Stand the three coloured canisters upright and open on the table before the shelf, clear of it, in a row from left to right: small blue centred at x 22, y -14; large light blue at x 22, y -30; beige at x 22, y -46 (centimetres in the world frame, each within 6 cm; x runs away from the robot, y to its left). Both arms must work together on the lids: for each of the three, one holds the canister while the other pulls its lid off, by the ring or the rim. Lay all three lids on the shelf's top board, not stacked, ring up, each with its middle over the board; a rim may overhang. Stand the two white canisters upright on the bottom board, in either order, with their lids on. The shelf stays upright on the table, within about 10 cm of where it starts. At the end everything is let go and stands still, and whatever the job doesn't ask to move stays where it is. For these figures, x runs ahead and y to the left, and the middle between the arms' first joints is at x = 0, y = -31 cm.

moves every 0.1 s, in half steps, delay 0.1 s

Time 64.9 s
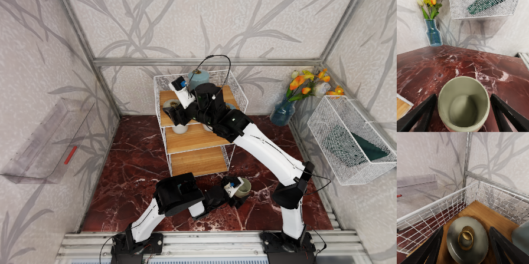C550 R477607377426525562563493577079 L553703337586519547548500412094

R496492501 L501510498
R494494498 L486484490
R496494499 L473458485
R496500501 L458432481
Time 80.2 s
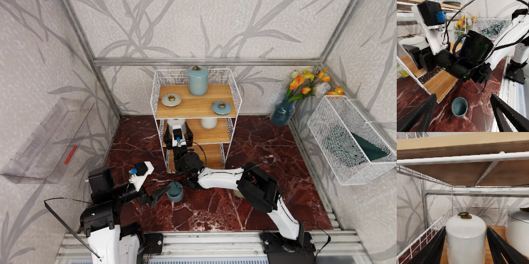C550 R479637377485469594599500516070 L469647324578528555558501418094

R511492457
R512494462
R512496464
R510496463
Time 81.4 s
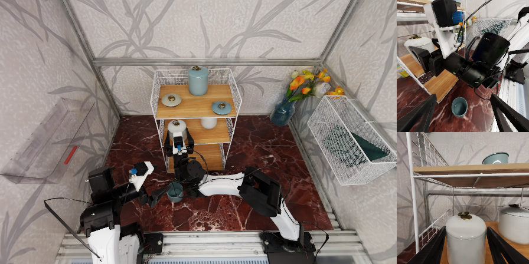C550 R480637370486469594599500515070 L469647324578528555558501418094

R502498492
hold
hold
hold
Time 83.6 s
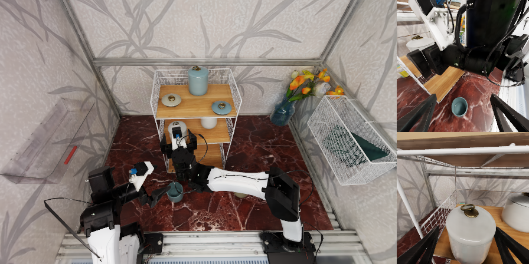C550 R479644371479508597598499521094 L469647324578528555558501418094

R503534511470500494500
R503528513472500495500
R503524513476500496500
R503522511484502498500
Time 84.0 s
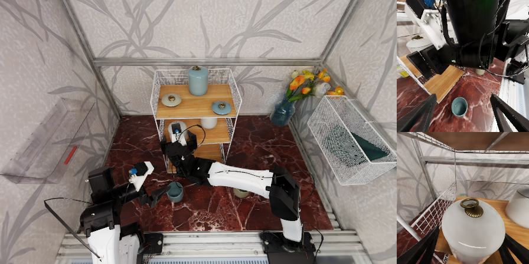C550 R478645372478520595597500523094 L469647324578528555558501418094

R502528507488502497500
R500528506492502498500
R498520506
R498516508
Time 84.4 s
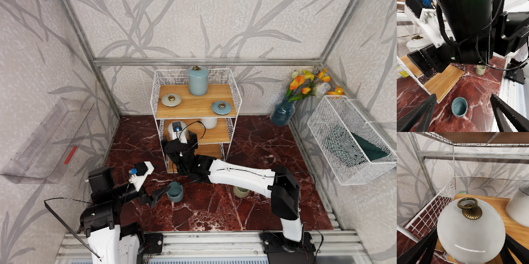C550 R479647372478524594597499523094 L469647324578528555558501418094

R498514508
R496512507
R497510505
R498504501
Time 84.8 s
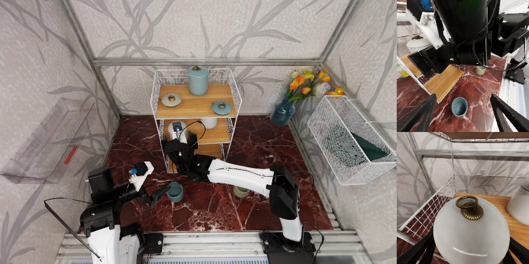C550 R479649373479525594598500522094 L469647324578528555558501418094

hold
R500496500
hold
hold
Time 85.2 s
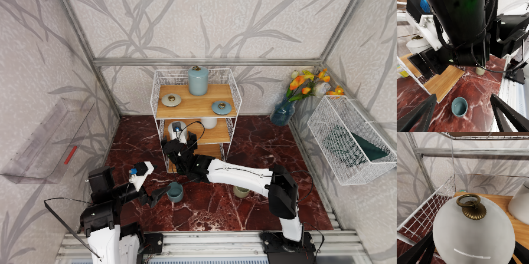C550 R479649373479525594598500522094 L469647324578528555558501418094

hold
R500498500500500500467
R500498500500500500467
R500498500500500500483
R500498500500500500488
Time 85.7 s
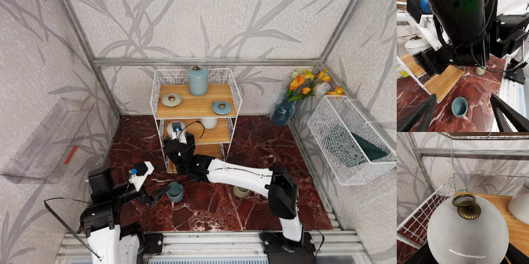C550 R479649373479525594598500522075 L469647324578528555558501418094

R501498498500500500488
R501498498500500500488
R506486479
R509476457
R518478430
R526478408
R533480397
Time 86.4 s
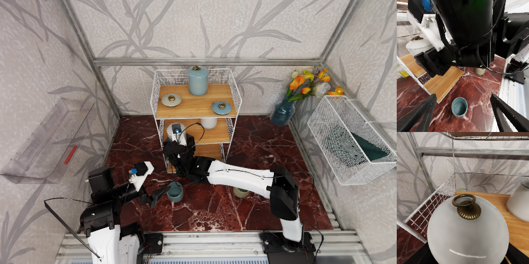C550 R479649367478527594597499523075 L469647324578528555558501418094

R544488404
R555496415505504503490
R563502424507504506490
R571502442510504511490
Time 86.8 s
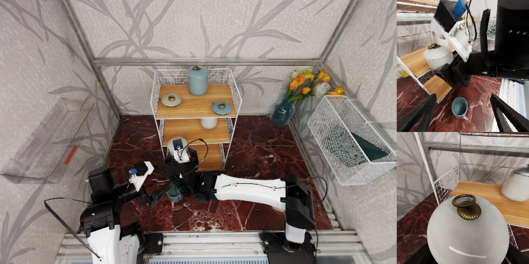C550 R484655352476530592596493527075 L469647324578528555558501418094

R573494457511502520490
R572492469514500524490
R558502484514494524490
R540512496512488524490
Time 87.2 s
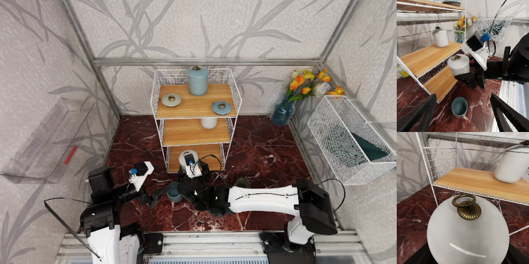C550 R495664345474530592595491529075 L469647324578528555558501418094

R526520503510480523490
R512526511508474525490
R503524519508472525490
R491518520507468527490
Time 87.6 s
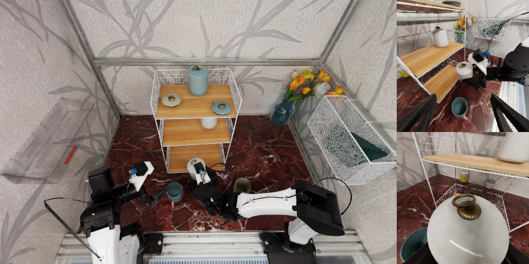C550 R501678346465532588592492539075 L469647324578528555558501418094

R476522523508466525490
R468536527507464520490
R466540528508464519490
R458526534508468519490
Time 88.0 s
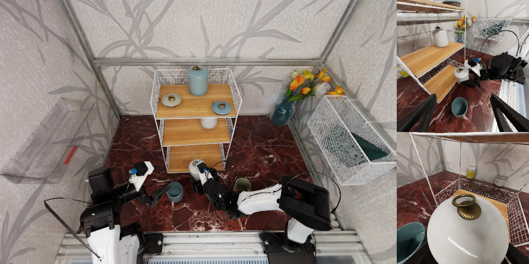C550 R500691351454534582586495551075 L469647324578528555558501418094

R448510542511472521490
R440498548512476524490
R429478558514480524490
R424466563516486525490
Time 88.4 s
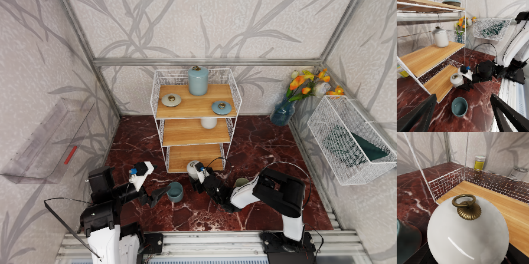C550 R495704359446537576581496559075 L469647324578528555558501418094

R423458567517490523490
R429462564515492521490
R442470555514494518490
R455476546511494513490
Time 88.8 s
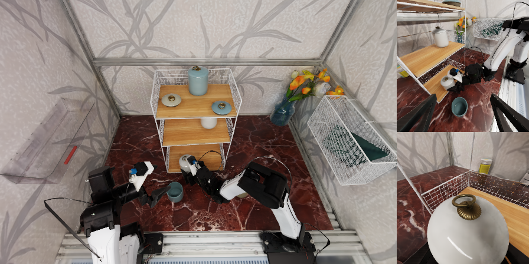C550 R485704369443532575579499561075 L469647324578528555558501418094

R461478537510496511490
R470474527510496511490
R477476519510496511490
R484480512510496511490
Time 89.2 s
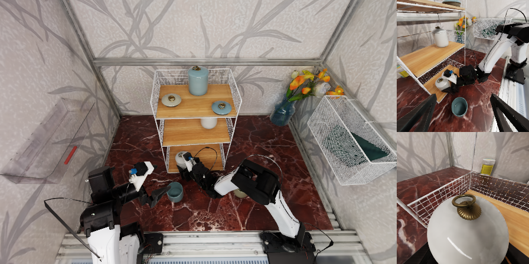C550 R481707374442532575579500561075 L469647324578528555558501418094

R487484509510498511490
R487484509510498511490
R490490508510498509490
R492496506509498506490
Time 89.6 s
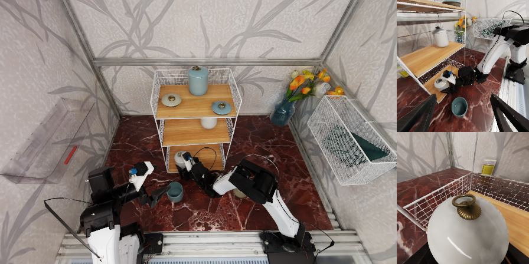C550 R480707375441529575579501562075 L469647324578528555558501418094

R495498505507498506490
R497498503505498503490
R499498502505498503490
hold
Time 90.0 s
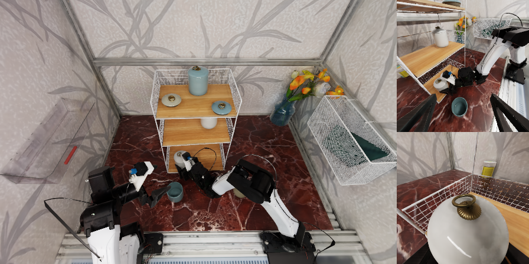C550 R479708375441527576579501562075 L469647324578528555558501418094

hold
hold
hold
hold
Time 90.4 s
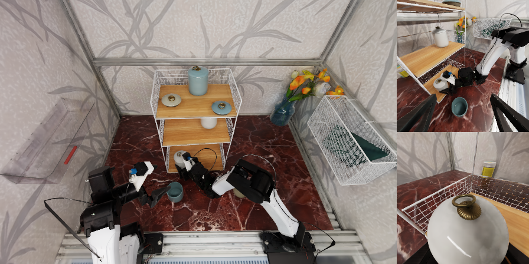C550 R479708375440526576579501562075 L469647324578528555558501418094

hold
hold
hold
hold
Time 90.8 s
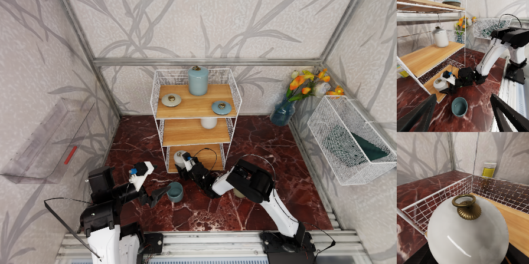C550 R479708375440526575578501562075 L469647324578528555558501418094

R501498498500500500521
R501498498500500500521
R501500498500500500515
R502506499
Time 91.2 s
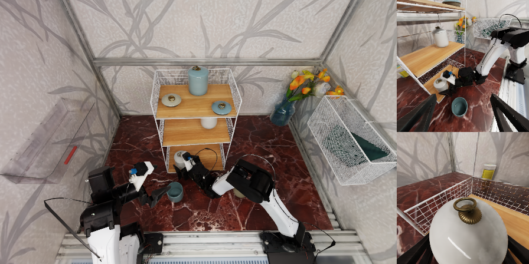C550 R479706376439524576578501562094 L469647324578528555558501418094

R502508499
R503508497
R518500478
R533492459
R544470443
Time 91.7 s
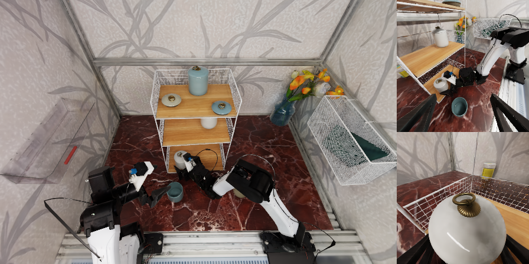C550 R483711373440529575578499562094 L469647324578528555558501418094

R539430444504502507500
R533418445507502512500
R537402437509504515500
R546396434507506512500
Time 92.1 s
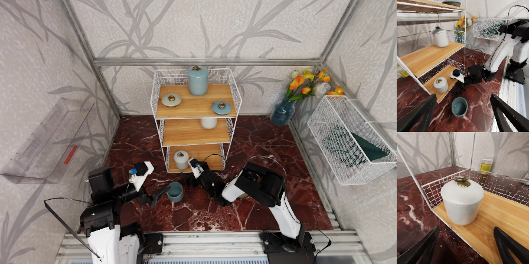C550 R491705363440530574577498563094 L469647324578528555558501418094

R553378439511516515500
R554366450516526519500
R557370465518536517500
R562384475519544515500
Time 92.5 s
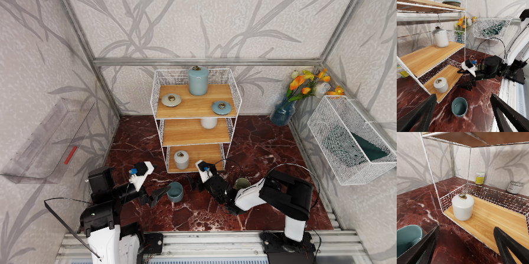C550 R498684353443518580581500558094 L469647324578528555558501418094

R569392483520548511500
R572394486520550509500
R571394496523550508500
R567392503525550507500
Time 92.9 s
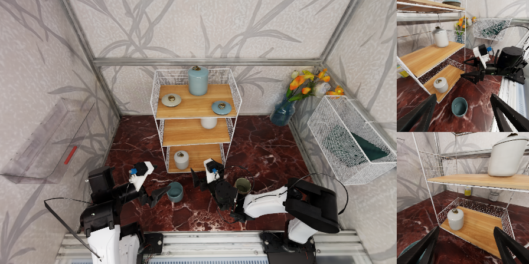C550 R506667349459504591591501541094 L469647324578528555558501418094

R561392520529548508500
R551382534533546509500
R536374561536542512500
R526382583539538510500
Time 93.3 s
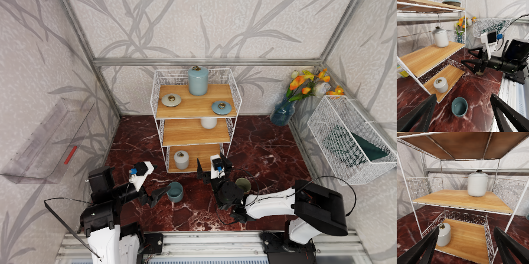C550 R513652354479489597598499521094 L469647324578528555558501418094

R517404591535532507500
R512418582534524503500
R502438546524512502500
R494456517516504502500
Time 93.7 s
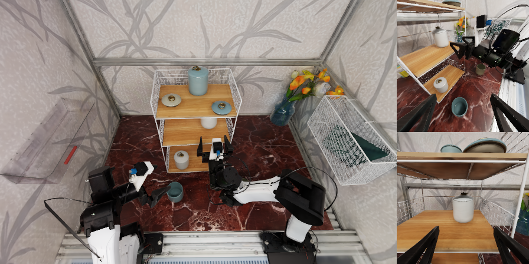C550 R516641369497473596600500503094 L469647324578528555558501418094

R490472499508498500500
R488482499506496500500
R485488500
R485488500
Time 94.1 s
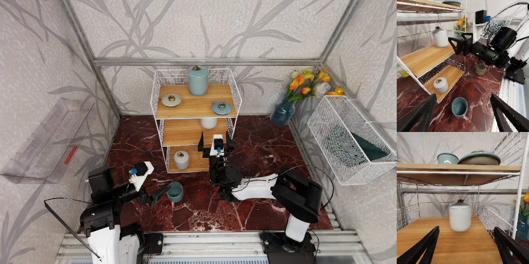C550 R517639369498470595600500502094 L469647324578528555558501418094

R486492498
R492496500
R494500500
R496502501
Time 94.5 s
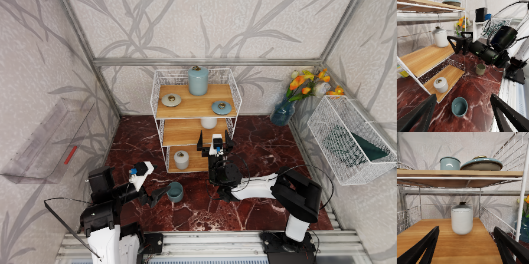C550 R516637369497469595600500504094 L469647324578528555558501418094

hold
hold
hold
R491504527
R483504556498502499500
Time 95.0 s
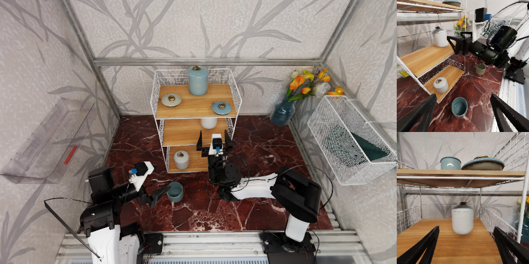C550 R515638369496469595600500504094 L469647324578528555558501418094

R485504575
R494506579
R501508568
R497506545
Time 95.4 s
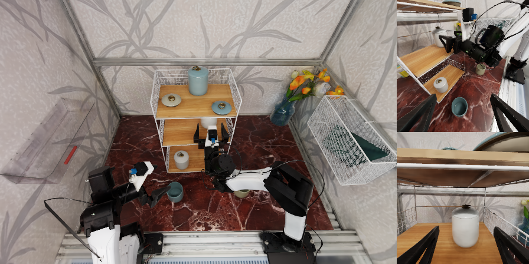C550 R513637381498469595600499502094 L469647324578528555558501418094

R495506536
R498504531
R500502531
R505502530
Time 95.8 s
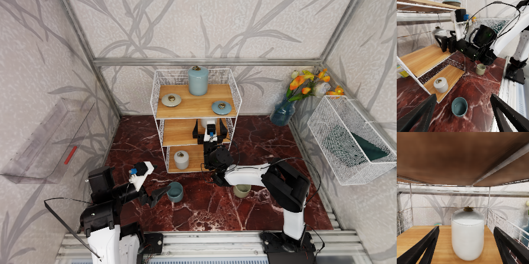C550 R512638386496470595600498503094 L469647324578528555558501418094

R504504526
R504504524
R504504524
R504502524
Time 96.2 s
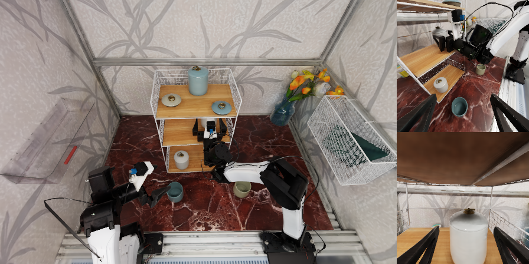C550 R512638389496470595600498504094 L469647324578528555558501418094

R506502518
R505502512
R506502508
R507500506
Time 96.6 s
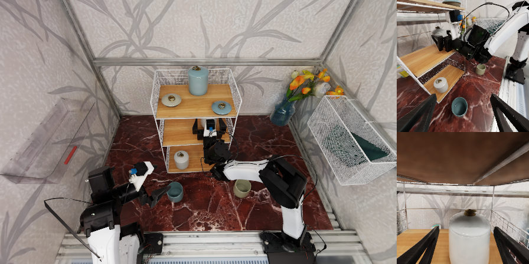C550 R512638391495470595600498504094 L469647324578528555558501418094

R507500506
R507500506
R507500504
R505500503
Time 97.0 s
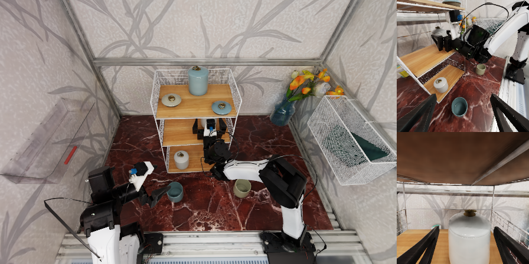C550 R512638391496470595600499504094 L469647324578528555558501418094

R504500501
hold
hold
R502500501500502500465
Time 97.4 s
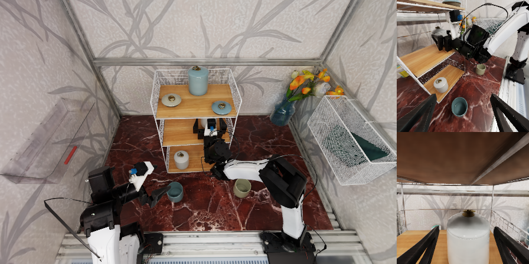C550 R512638392496470595600500504094 L469647324578528555558501418094

R502500501500502500465
R502500501500502500482
R500500500500500500488
R500500500500500500487
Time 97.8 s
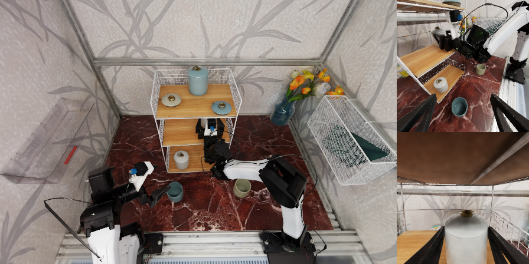C550 R512638392496470595600500504073 L469647324578528555558501418094

R500502500500502500487
R500498485
R501496471
R503494449
R508492432
R506492437
R509490440
